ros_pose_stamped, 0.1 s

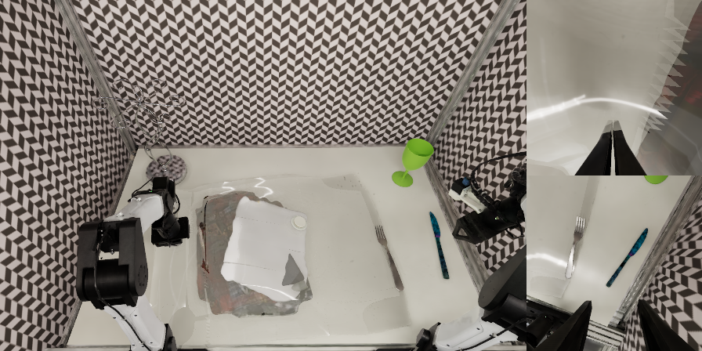R 279 -454 173, 22 11 -97, 43 -90 0, 62. L 318 329 32, 7 -1 -100, 18 -98 3, 0. Camera -109 67 878, 63 0 -78, 0 -100 0
right_pose: {position: {x: 0.2789, y: -0.4537, z: 0.1733}, orientation: {x: -0.968, y: -0.219, z: -0.119, w: 0.027}}
right_gripper: {position: 0.0621}
left_pose: {position: {x: 0.3181, y: 0.3292, z: 0.0320}, orientation: {x: 0.995, y: 0.092, z: 0.035, w: 0.010}}
left_gripper: {position: 0.0000}

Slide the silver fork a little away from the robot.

right_pose: {position: {x: 0.2790, y: -0.4535, z: 0.1734}, orientation: {x: -0.968, y: -0.219, z: -0.120, w: 0.027}}
right_gripper: {position: 0.0612}
left_pose: {position: {x: 0.3103, y: 0.3312, z: 0.0259}, orientation: {x: 0.995, y: 0.093, z: 0.019, w: -0.001}}
